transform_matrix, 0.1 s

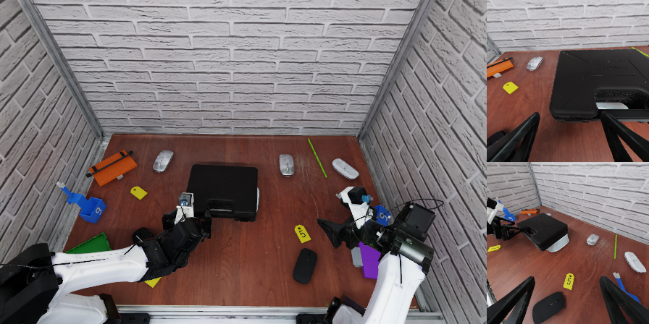R 232 -290 245, 72 56 -40, 61 -79 0, 91. L 290 106 129, 90 -3 -43, -4 -100 -2, 91. Camera -119 -43 881, 63 -1 -77, 0 -100 2
right matrix: 0.319 0.613 0.723 0.232 0.241 -0.790 0.563 -0.290 0.917 -0.005 -0.400 0.245; gripper: 0.091
left matrix: 0.431 -0.039 0.902 0.290 -0.036 -0.999 -0.026 0.106 0.902 -0.022 -0.432 0.129; gripper: 0.091

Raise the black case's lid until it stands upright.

right matrix: 0.318 0.613 0.724 0.232 0.243 -0.790 0.563 -0.290 0.917 -0.003 -0.400 0.245; gripper: 0.092
left matrix: 0.419 -0.055 0.906 0.313 -0.020 -0.998 -0.051 0.098 0.908 0.004 -0.419 0.125; gripper: 0.092
